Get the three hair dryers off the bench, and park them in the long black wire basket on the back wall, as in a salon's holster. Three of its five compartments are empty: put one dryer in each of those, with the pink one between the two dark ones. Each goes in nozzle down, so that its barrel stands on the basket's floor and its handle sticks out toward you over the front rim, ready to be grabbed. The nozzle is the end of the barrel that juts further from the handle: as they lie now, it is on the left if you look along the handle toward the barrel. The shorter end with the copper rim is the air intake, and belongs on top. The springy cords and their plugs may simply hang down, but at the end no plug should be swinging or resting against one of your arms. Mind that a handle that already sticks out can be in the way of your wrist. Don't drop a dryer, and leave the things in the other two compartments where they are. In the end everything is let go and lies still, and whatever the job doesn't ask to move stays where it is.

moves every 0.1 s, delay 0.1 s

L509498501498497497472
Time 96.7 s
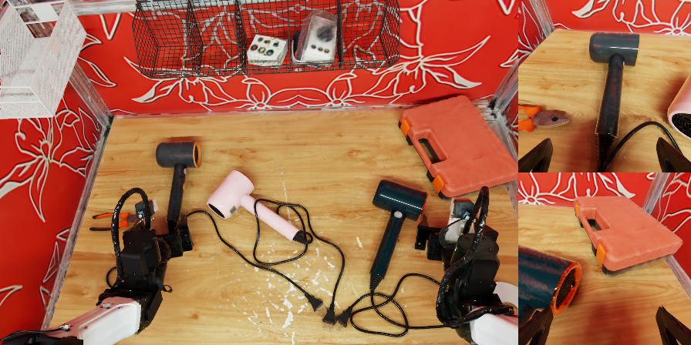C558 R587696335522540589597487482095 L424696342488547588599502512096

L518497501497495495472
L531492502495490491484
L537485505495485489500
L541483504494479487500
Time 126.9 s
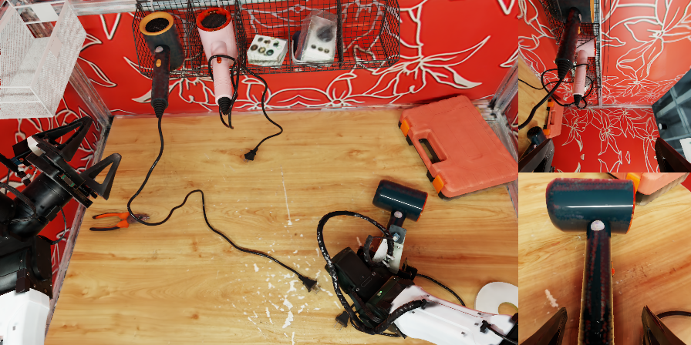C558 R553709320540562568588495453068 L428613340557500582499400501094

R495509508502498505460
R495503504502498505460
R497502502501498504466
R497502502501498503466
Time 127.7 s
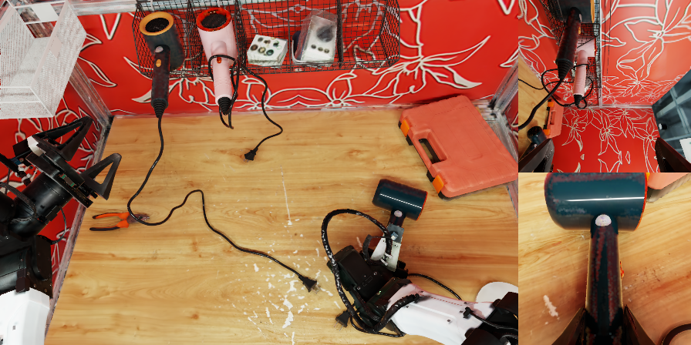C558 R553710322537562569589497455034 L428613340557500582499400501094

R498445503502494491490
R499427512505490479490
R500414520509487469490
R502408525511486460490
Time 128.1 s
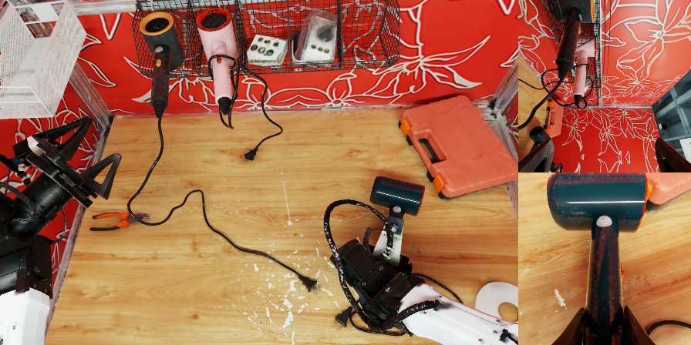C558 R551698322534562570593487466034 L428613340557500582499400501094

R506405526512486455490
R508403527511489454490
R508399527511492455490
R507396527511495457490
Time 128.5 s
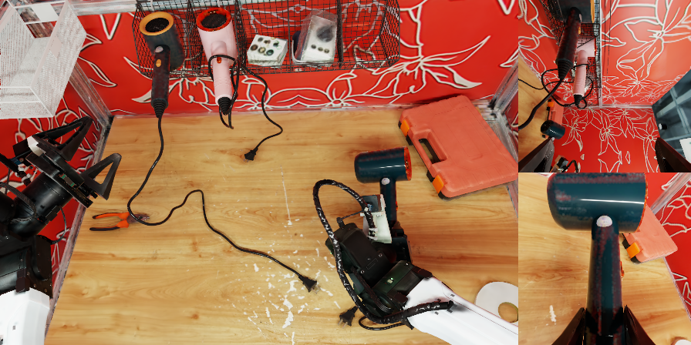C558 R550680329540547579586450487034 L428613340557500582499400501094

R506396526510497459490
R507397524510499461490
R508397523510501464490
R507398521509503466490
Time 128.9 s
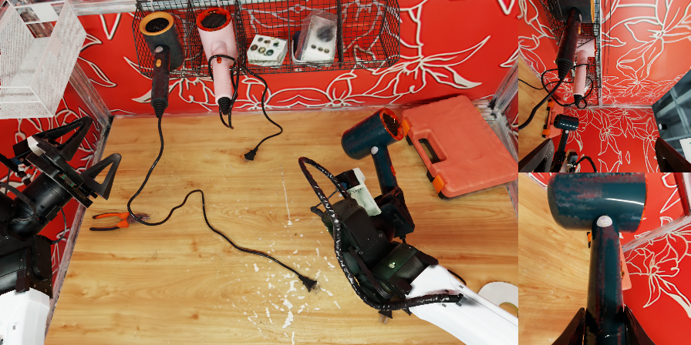C558 R550659337545531584559419499034 L428613340557500582499400501094

R506399520508504467490
R505401519507505469490
R505403517506505470490
R506408513505506473490
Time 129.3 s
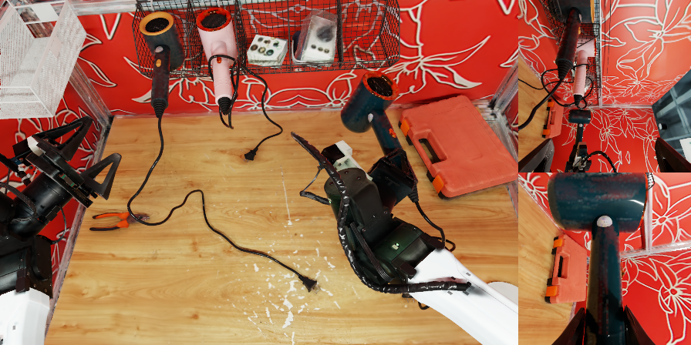C558 R549638345550517585525403505034 L428613340557500582499400501094

R506412511506507477490
R507422506507507483490
R507431503508507488490
R508445498509506496490
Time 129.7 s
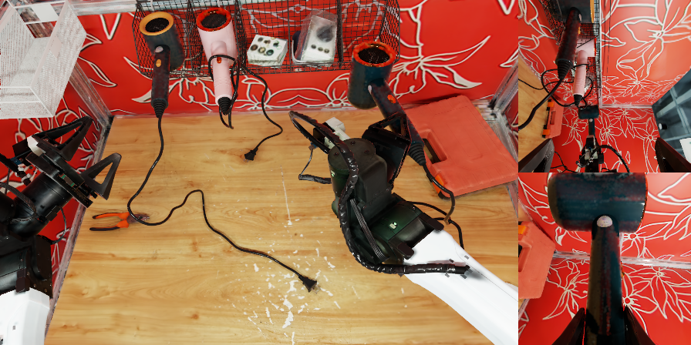C558 R548624350553507584497401510034 L428613340557500582499400501094

R508455496510505502490
R508461495511504506490
R508464495512504509490
R507464495513504510490
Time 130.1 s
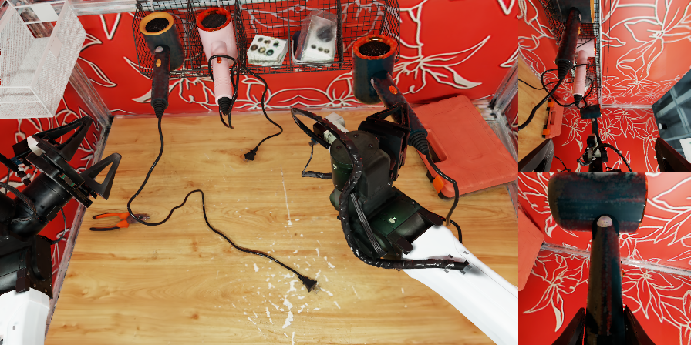C558 R548621350555505584489401513034 L428613340557500582499400501094

R507465495513503511490
R506469495512503510490
R505477495510502508490
R503486496507501506490
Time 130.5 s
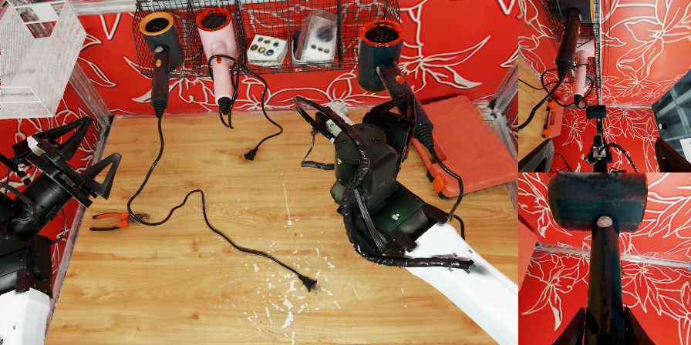C558 R549614349557502582495400505034 L428613340557500582499400501094

R502493497504500503490
R501496498502499502490
R500497498
R500498499
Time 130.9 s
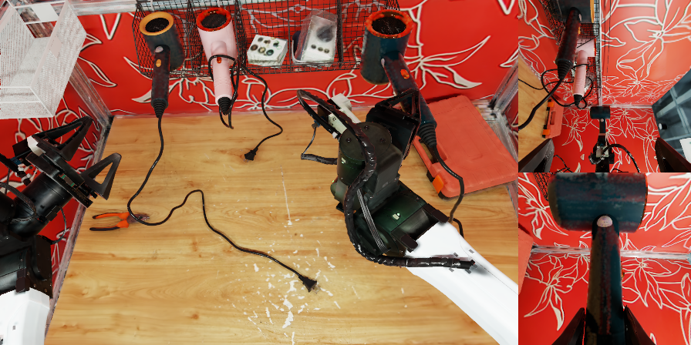C558 R550613349558500581497400502034 L428613340557500582499400501094

hold
hold
hold
R498502501
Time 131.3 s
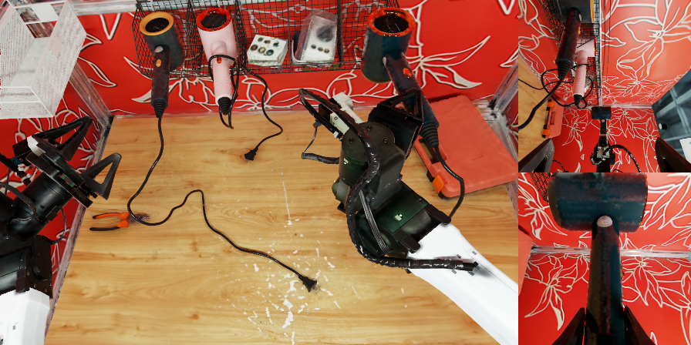C558 R550612348558500581499400501034 L428613340557500582499400501094

R498503501
R499503501
R499503501
R499503500
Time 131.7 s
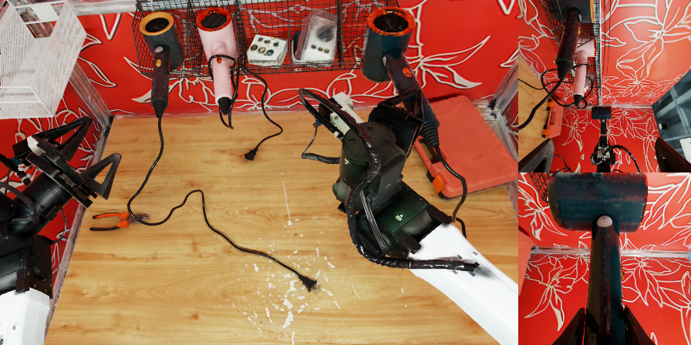C558 R550612349558500582499400501034 L428613340557500582499400501094

R499502500
R500502500
hold
hold
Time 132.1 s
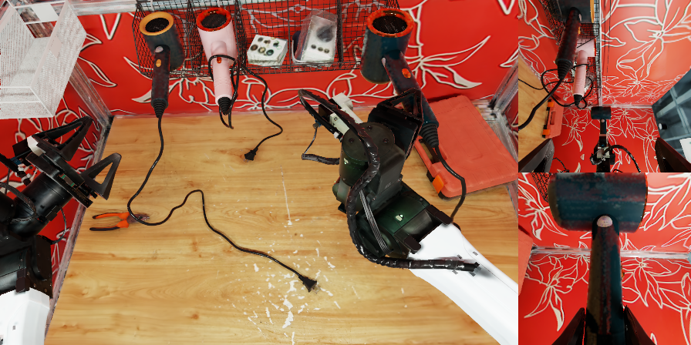C558 R550612349557500582498400502034 L428613340557500582499400501094

hold
hold
hold
hold
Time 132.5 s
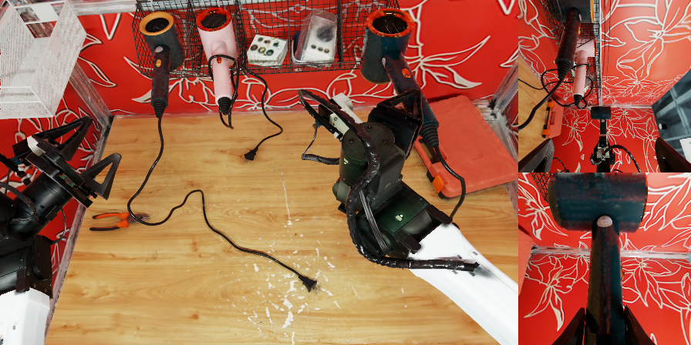C558 R550612349557500582498400502034 L428613340557500582499400501094

hold
hold
hold
hold
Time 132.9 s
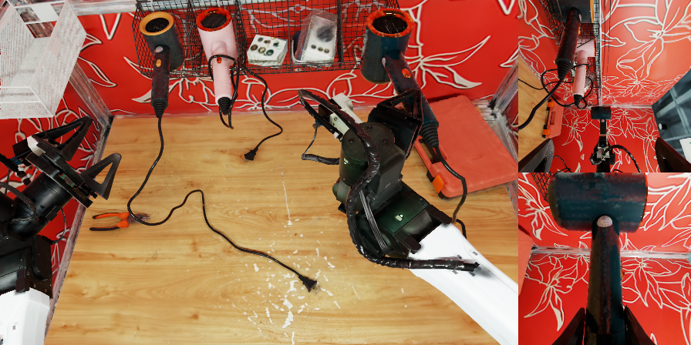C558 R550612349557500582498400502034 L428613340557500582499400501094

hold
hold
hold
hold
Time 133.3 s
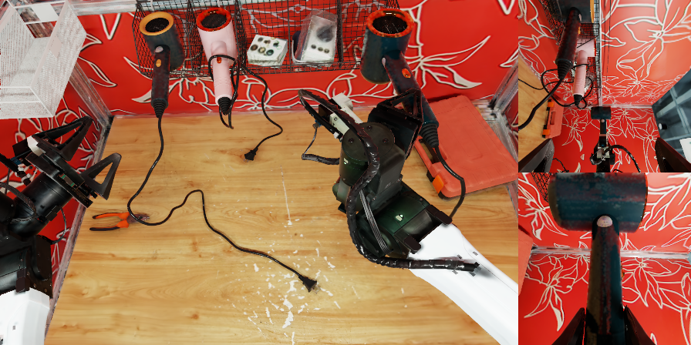C558 R550612349557500582498400502034 L428613340557500582499400501094

hold
hold
hold
hold
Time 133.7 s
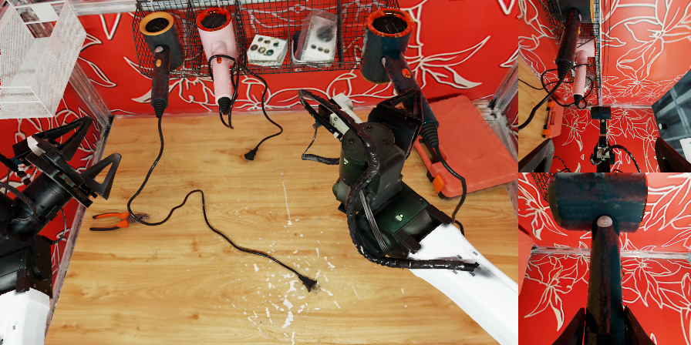C558 R550612349557500582498400502034 L428613340557500582499400501094

hold
hold
hold
hold
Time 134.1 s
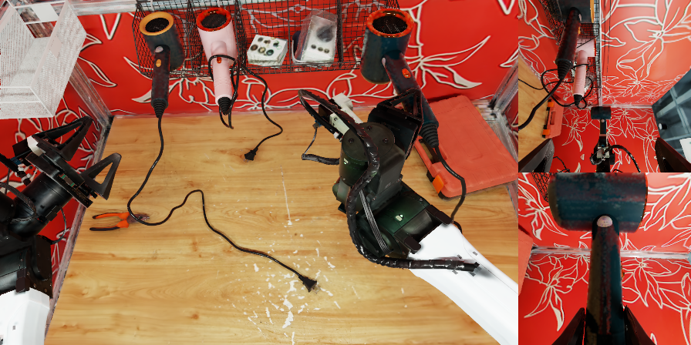C558 R550612349557500582498400502034 L428613340557500582499400501094

hold
hold
hold
hold
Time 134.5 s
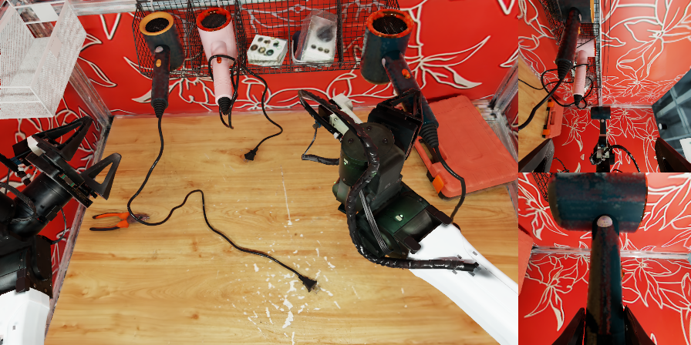C558 R550612349557500582498400502034 L428613340557500582499400501094

hold
hold
hold
hold
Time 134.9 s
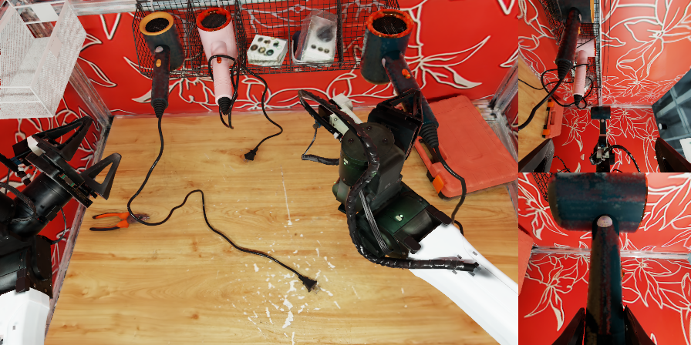C558 R550612349557500582498400502034 L428613340557500582499400501094

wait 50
R499500511
R499499521
R498499536
R496499549
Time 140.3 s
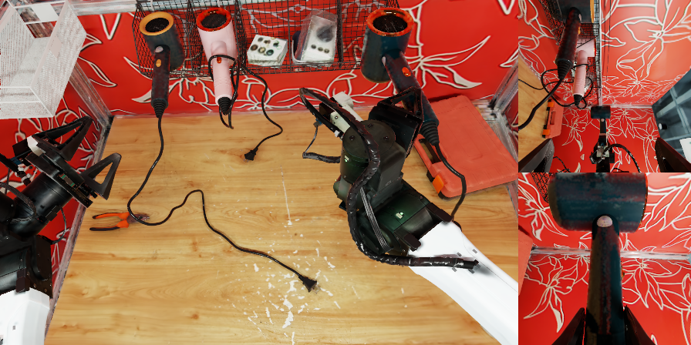C558 R551612352558500581498400502034 L428613340557500582499400501094

R494501556
R493504559
R493508559
R493512558499499500490
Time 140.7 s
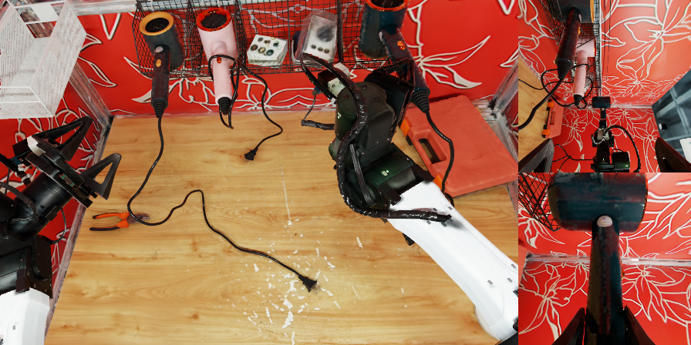C558 R551613369559500581498400501034 L428613340557500582499400501094

R494524551
R495534544
R496539531
R497536522
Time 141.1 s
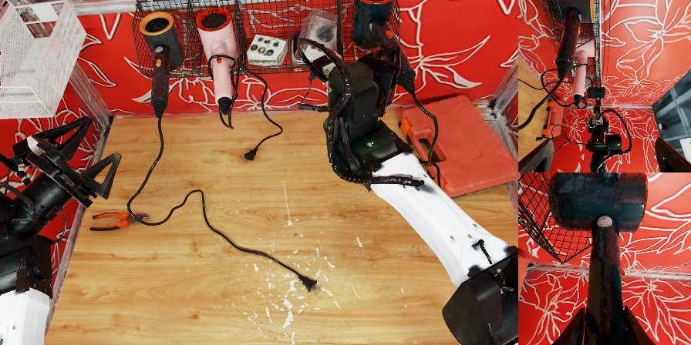C558 R550623383558503581496400506034 L428613340557500582499400501094

R498528512504500502490
R499523507505501503490
R500514506505501503490
R500509506504501502490
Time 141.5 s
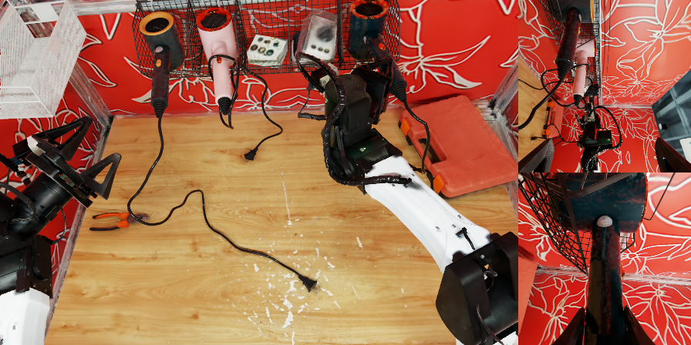C558 R550629385557502582497400504034 L428613340557500582499400501094

R500507506503501501540
R500508506502501501540
R500510506500501500540
R500517506496501498514
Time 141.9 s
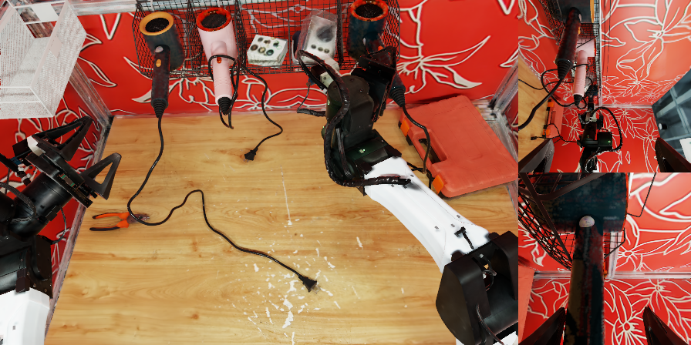C558 R550626385557497582501400496075 L428613340557500582499400501094

R500520506494501497509
R500521506493501496500
R499521506493501496500
R499517504493501496500
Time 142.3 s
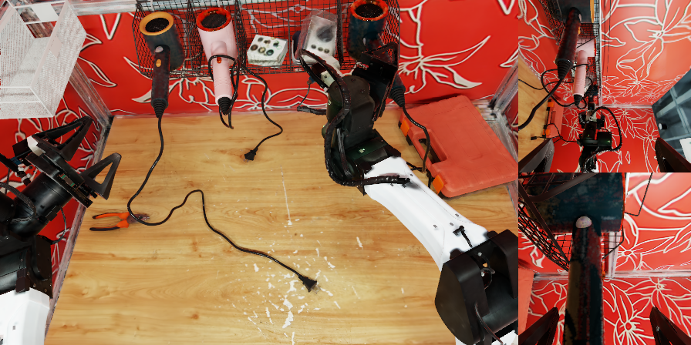C558 R550628386558498582501400497084 L428613340557500582499400501094

R499511501495501497500
R500503499497501498500
hold
R500498499
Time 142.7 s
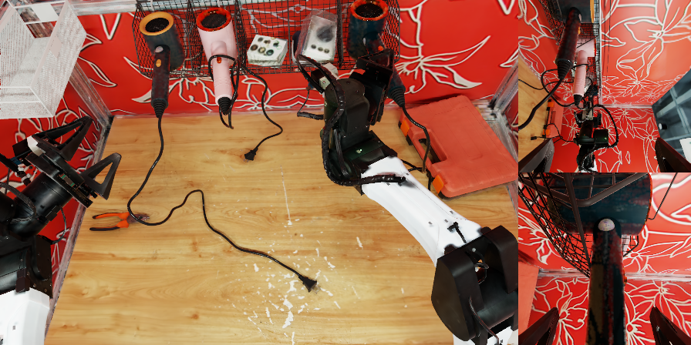C558 R550632386559501581499400502084 L428613340557500582499400501094

R499497499
R499497500
R499497500
R499497500
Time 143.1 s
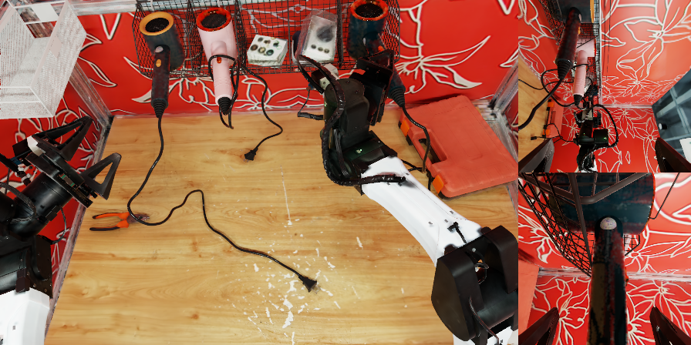C558 R550631386559501581498400502084 L428613340557500582499400501094

R499498500
hold
hold
R493500493500498500510
R487499487500497500510
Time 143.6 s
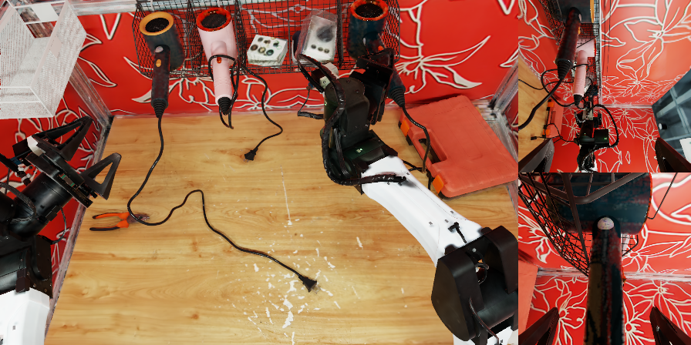C558 R550631386559500581498400502088 L428613340557500582499400501094

R480498472500495500505
R473495458501493501500
R474482438502491502500
R479468426505491504500
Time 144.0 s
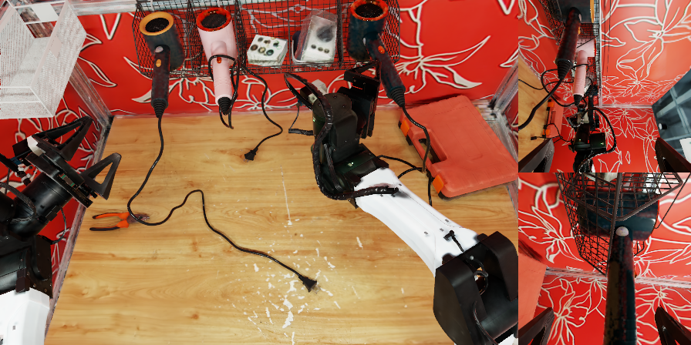C558 R541635378553503585495400507093 L428613340557500582499400501094

R490459418506491505500
R499458416506492505500
R506464425504494503500
R510471435501495501500
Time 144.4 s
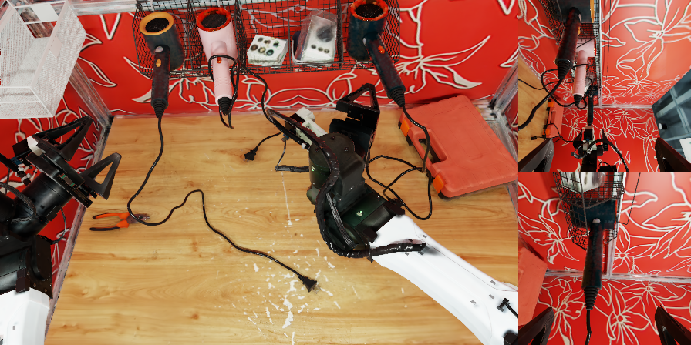C558 R536621352543500590499400500093 L428613340557500582499400501094

R510482451499496499500
R510491461497497497500
R507501476497499496500
R504506487496500496500
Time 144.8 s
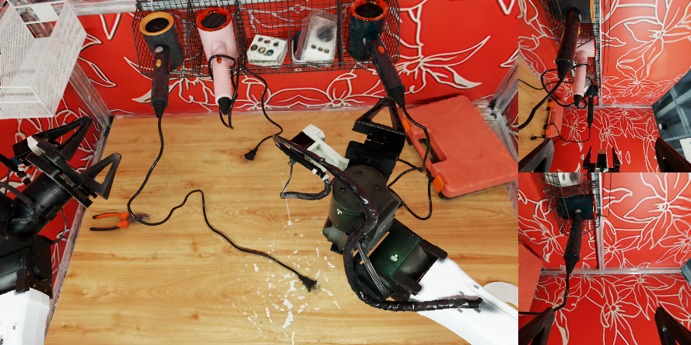C558 R537613339539498592501400498093 L428613340557500582499400501094

R503509495497500497500
R502509496497500497500
R502507497
R502506496
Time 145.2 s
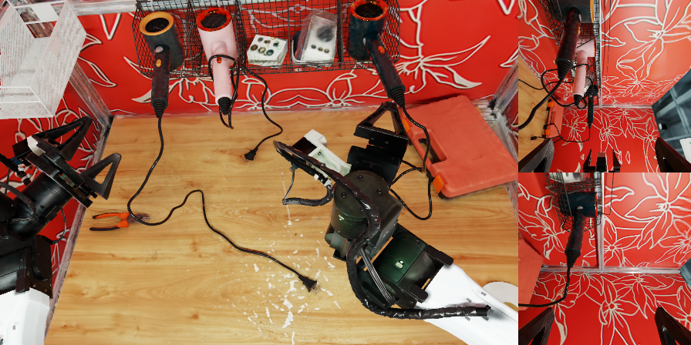C558 R538614338540499592499400500093 L428613340557500582499400501094

R501505497
R501502497
R502499497
R502498498
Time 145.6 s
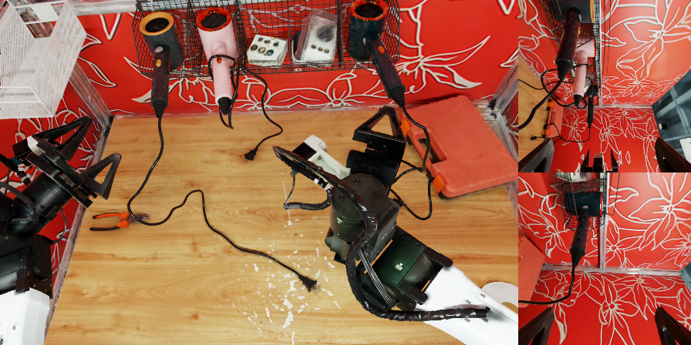C558 R538615337539500592497400502093 L428613340557500582499400501094

hold
hold
hold
hold
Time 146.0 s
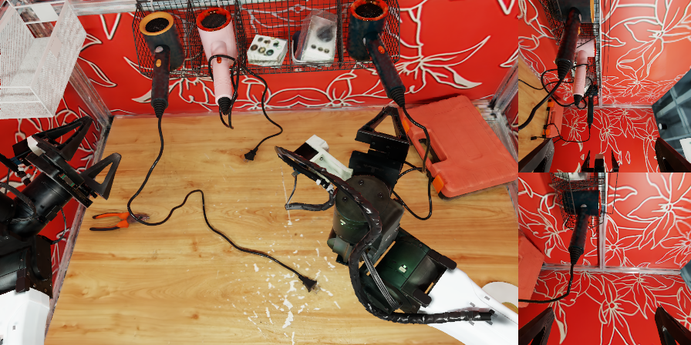C558 R538615337539500592498400501093 L428613340557500582499400501094

hold
hold
hold
hold
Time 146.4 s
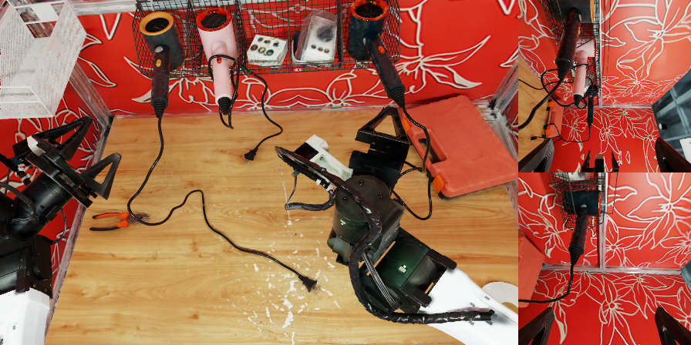C558 R538615337539500592498400501093 L428613340557500582499400501094

hold
hold
hold
hold
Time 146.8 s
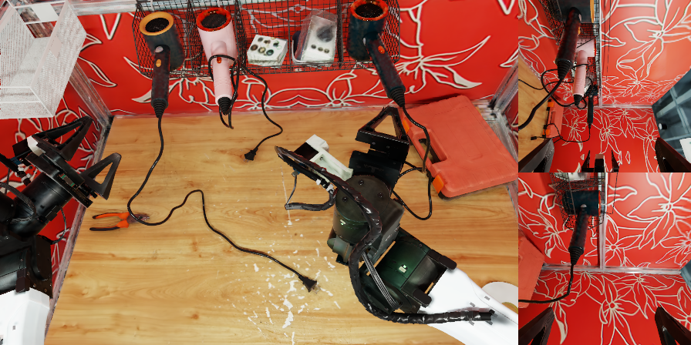C558 R538615337539500592498400501093 L428613340557500582499400501094

hold
hold
hold
hold
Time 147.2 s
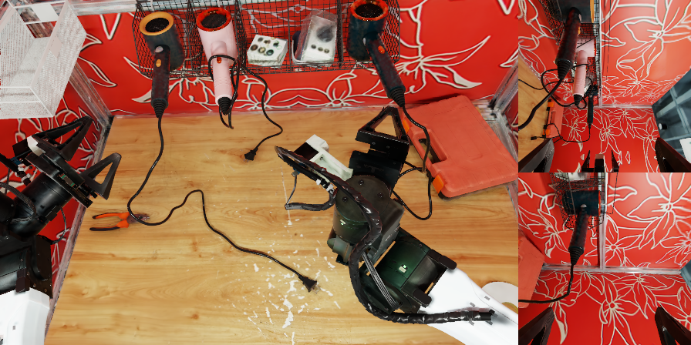C558 R538615337539500592498400501093 L428613340557500582499400501094

done
